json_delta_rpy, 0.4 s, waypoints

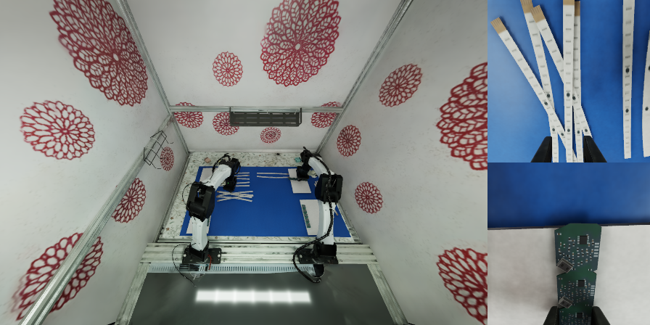R 482 -330 25, 4 2 -100, -100 5 -4, 23. L 360 168 78, 0 1 -100, 98 -19 0, 24. Camera -94 83 881, 65 0 -76, 0 -100 0

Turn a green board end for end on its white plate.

{"right": {"position": {"x": -2.0, "y": 0.8, "z": -0.1}, "rotation": {"roll": -0.1, "pitch": 0.6, "yaw": 0.1}, "grip": 0.19}, "left": {"position": {"x": 0.1, "y": -0.2, "z": 0.4}, "rotation": {"roll": -0.3, "pitch": -0.2, "yaw": 0.1}, "grip": 0.25}}
